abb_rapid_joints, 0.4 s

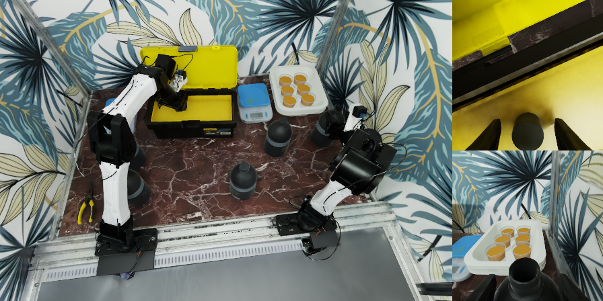R joints -47 89 19 70 -48 4, 329 -471 173, 100 2 -2, 2 -100 -5, 62. L joints -21 128 120 -60 3 8, 487 114 122, 31 -18 -94, -49 -87 0, 54. Camera -181 -28 852, 51 -4 -86, -10 -99 -2
T_ROB_R: MoveAbsJ [-47.5,88.8,19.4,70.1,-47.8,3.5], vmax, fine, tool0;
T_ROB_R: g_MoveTo 62.2;
T_ROB_L: MoveAbsJ [-20.8,128.0,119.8,-60.2,3.3,8.1], vmax, fine, tool0;
T_ROB_L: g_MoveTo 54.3;

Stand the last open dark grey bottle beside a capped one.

T_ROB_R: MoveAbsJ [-46.5,88.7,20.4,72.0,-47.3,3.2], vmax, fine, tool0;
T_ROB_R: g_MoveTo 61.1;
T_ROB_L: MoveAbsJ [-20.9,127.2,118.0,-58.7,3.2,8.1], vmax, fine, tool0;
T_ROB_L: g_MoveTo 54.5;
